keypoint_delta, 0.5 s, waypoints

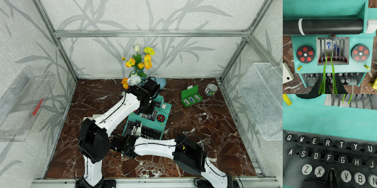R -22 836 339, 17 68 71, 97 0 -23, 0. L 24 712 434, 13 95 29, 93 -1 -36, 19. Camera 873, 0 79 61, 100 0 0

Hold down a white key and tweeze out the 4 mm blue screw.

R501502500502504496502503496 L502515505495501502503501499
